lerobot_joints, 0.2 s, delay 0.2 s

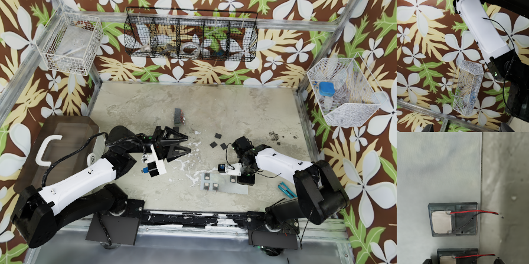R joints 32 81 37 -42 1 -54, 172 -192 20, 3 2 -100, 100 -5 3, 45. L joints -35 50 26 41 53 61, 140 43 343, 1 -99 17, -26 -17 -95, 49. Camera -169 -16 926, 52 3 -85, 9 -100 2
{"right_j1.pos": 32.5, "right_j2.pos": 81.3, "right_j3.pos": 36.6, "right_j4.pos": -42.3, "right_j5.pos": 0.9, "right_j6.pos": -54.4, "right_grip.pos": 49, "left_j1.pos": -35.5, "left_j2.pos": 49.6, "left_j3.pos": 26.1, "left_j4.pos": 41.5, "left_j5.pos": 52.7, "left_j6.pos": 60.8, "left_grip.pos": 54}

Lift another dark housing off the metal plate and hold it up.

{"right_j1.pos": 33.3, "right_j2.pos": 83.6, "right_j3.pos": 36.4, "right_j4.pos": -42.1, "right_j5.pos": 1.4, "right_j6.pos": -53.6, "right_grip.pos": 48, "left_j1.pos": -35.5, "left_j2.pos": 49.6, "left_j3.pos": 26.1, "left_j4.pos": 41.5, "left_j5.pos": 52.7, "left_j6.pos": 60.8, "left_grip.pos": 54}
